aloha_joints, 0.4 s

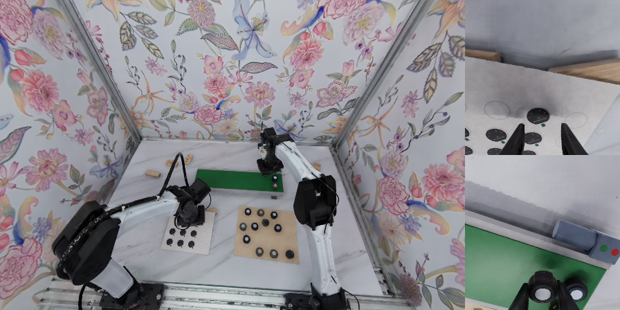R joints 17 137 126 -69 1 -2, 484 -156 80, 16 5 -99, 34 -94 0, 28. L joints -35 97 57 -44 -1 -44, 252 137 40, 10 -4 -99, 16 -99 6, 37. Camera -44 -36 809, 65 4 -76, 6 -100 -1
[-0.612, 1.692, 0.992, -0.767, -0.010, -0.764, 0.39, 0.296, 2.395, 2.195, -1.207, 0.013, -0.038, 0.30]

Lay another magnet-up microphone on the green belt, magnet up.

[-0.616, 1.720, 1.019, -0.804, -0.047, -0.787, 0.39, 0.307, 2.433, 2.199, -1.225, 0.000, -0.033, 0.23]
